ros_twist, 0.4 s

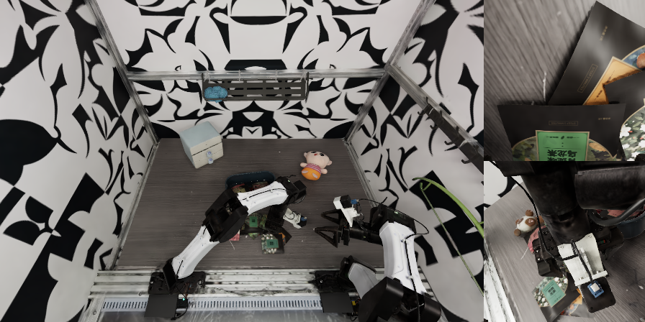R 153 -211 192, 39 84 -38, 75 -53 -39, 87. L 220 -71 36, -9 6 -99, -93 35 11, 87. Camera -124 71 883, 63 -1 -78, -1 -100 0

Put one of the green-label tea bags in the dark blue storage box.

right_twist: {linear: {x: 0.000, y: 0.000, z: 0.000}, angular: {x: 0.00, y: 0.00, z: 0.00}}
right_gripper: {position: 0.088}
left_twist: {linear: {x: -0.003, y: 0.001, z: -0.022}, angular: {x: 0.00, y: 0.00, z: 0.00}}
left_gripper: {position: 0.088}
